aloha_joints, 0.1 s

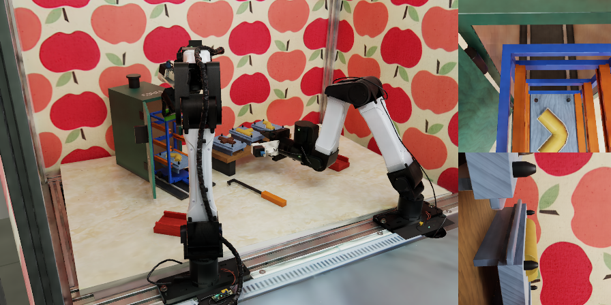R joints 25 124 44 81 9 -90, 470 -110 106, 96 27 1, -1 -1 100, 35. L joints -21 101 100 -52 -27 -31, 450 215 249, 66 23 -71, 33 -94 0, 46. Camera -699 577 632, 83 -40 -40, -43 -90 0
[-0.362, 1.756, 1.744, -0.902, -0.473, -0.537, 0.49, 0.445, 2.156, 0.764, 1.408, 0.165, -1.563, 0.37]

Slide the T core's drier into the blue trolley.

[-0.367, 1.743, 1.730, -0.903, -0.468, -0.543, 0.32, 0.443, 2.178, 0.796, 1.390, 0.171, -1.574, 0.38]
